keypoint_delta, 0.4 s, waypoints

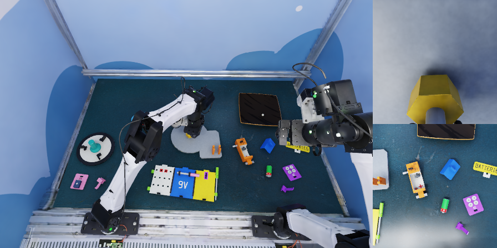R 313 514 317, 1 87 49, 100 1 -3, 93. L 34 805 500, 4 100 1, 30 -3 95, 26. Camera 847, 0 82 57, 100 0 0

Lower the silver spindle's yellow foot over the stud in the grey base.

R500500500500500500500500500 L488489504492501505491499496
